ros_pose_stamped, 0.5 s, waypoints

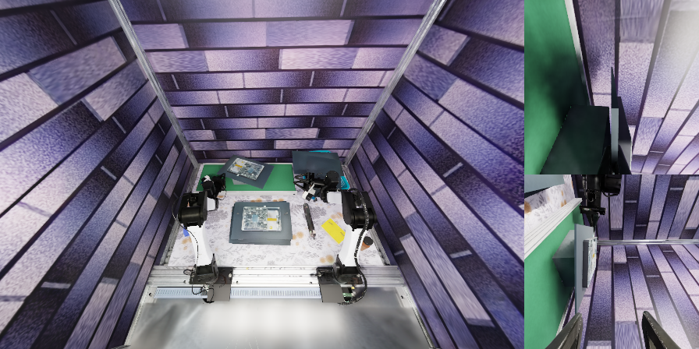R 437 -134 196, 20 98 1, 0 -1 100, 51. L 542 311 118, 97 -24 -10, 10 -2 100, 4. Camera -99 47 920, 63 1 -78, 0 -100 -2
right_pose: {position: {x: 0.4372, y: -0.1337, z: 0.1963}, orientation: {x: 0.071, y: 0.700, z: 0.707, w: 0.072}}
right_gripper: {position: 0.0512}
left_pose: {position: {x: 0.5416, y: 0.3112, z: 0.1181}, orientation: {x: 0.582, y: 0.459, z: 0.411, w: 0.530}}
left_gripper: {position: 0.0035}

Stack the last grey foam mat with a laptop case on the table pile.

right_pose: {position: {x: 0.4366, y: -0.1341, z: 0.1959}, orientation: {x: 0.076, y: 0.700, z: 0.706, w: 0.069}}
right_gripper: {position: 0.0518}
left_pose: {position: {x: 0.5436, y: 0.3100, z: 0.1484}, orientation: {x: 0.563, y: 0.437, z: 0.429, w: 0.556}}
left_gripper: {position: 0.0000}
